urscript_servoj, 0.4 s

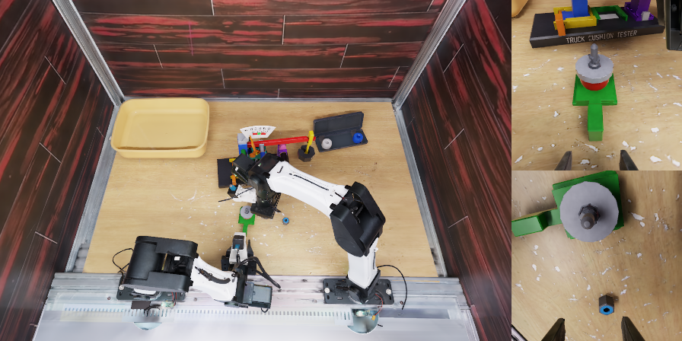R joints 50 110 88 -70 0 -21, 219 -34 93, -2 -4 -100, 95 -31 -1, 41. L joints -96 107 42 -26 -68 -92, 131 39 39, 92 -8 -39, -8 -100 1, 35. Camera -137 -15 981, 49 2 -87, 2 -100 -1
servoj([0.8791, 1.9127, 1.5317, -1.2292, 0.0064, -0.3751]) # right
rq_move(144) # right
servoj([-1.6753, 1.8697, 0.7288, -0.4516, -1.1839, -1.6111]) # left
rq_move(161) # left

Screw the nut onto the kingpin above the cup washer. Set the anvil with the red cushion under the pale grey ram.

servoj([0.8047, 1.7660, 1.3162, -1.1190, 0.0076, -0.4963]) # right
rq_move(146) # right
rq_move(164) # left
